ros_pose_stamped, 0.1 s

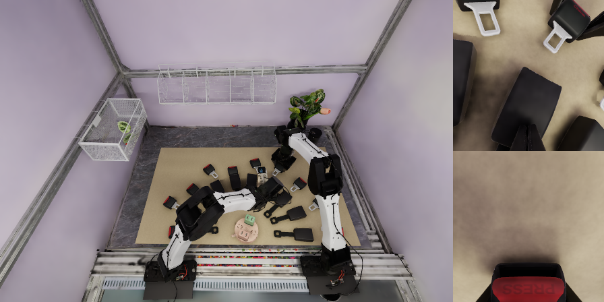R 453 -206 25, -1 1 -100, -70 -71 0, 51. L 315 -114 43, 58 -34 -74, -14 -94 32, 0. Camera -111 69 912, 61 0 -79, -3 -100 -2
right_pose: {position: {x: 0.4526, y: -0.2059, z: 0.0250}, orientation: {x: -0.925, y: 0.379, z: 0.007, w: 0.003}}
right_gripper: {position: 0.0508}
left_pose: {position: {x: 0.3147, y: -0.1141, z: 0.0428}, orientation: {x: 0.934, y: -0.017, z: 0.312, w: 0.175}}
left_gripper: {position: 0.0000}

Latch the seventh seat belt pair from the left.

right_pose: {position: {x: 0.4570, y: -0.2018, z: 0.0350}, orientation: {x: -0.958, y: 0.285, z: 0.000, w: 0.008}}
right_gripper: {position: 0.0336}
left_pose: {position: {x: 0.3031, y: -0.0982, z: 0.0203}, orientation: {x: 0.941, y: -0.021, z: 0.297, w: 0.158}}
